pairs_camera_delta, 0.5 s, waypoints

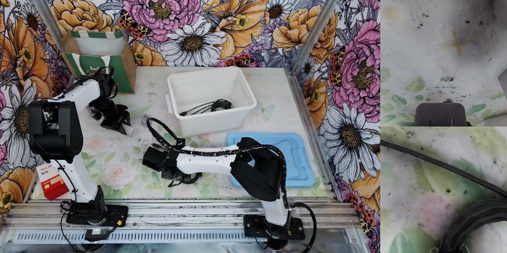R -44 173 876, 3 23 97, 99 11 -5, 16. L -254 11 901, 33 60 73, 36 -80 48, 34. Camera 844, 2 -55 -83

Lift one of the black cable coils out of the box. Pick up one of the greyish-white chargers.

R: position x=+0 y=-1 z=-1 rotation rx=+0.5 ry=+0.0 rz=+0.4 grip=-16 | L: position x=+0 y=+1 z=+0 rotation rx=-0.1 ry=+0.1 rz=+0.0 grip=-34
